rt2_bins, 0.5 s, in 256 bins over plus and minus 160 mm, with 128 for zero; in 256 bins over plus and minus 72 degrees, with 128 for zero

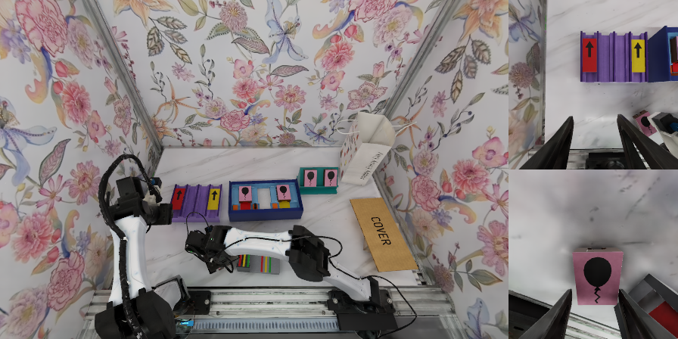R 132 175 32, 11 7 -99, 48 -88 -1, 64. L 240 375 191, 48 1 -88, 2 -100 0, 61. Camera -135 57 881, 64 0 -77, -1 -100 0

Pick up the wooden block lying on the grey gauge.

0 128 128 128 128 128 128 82 128 128 128 128 128 128 86
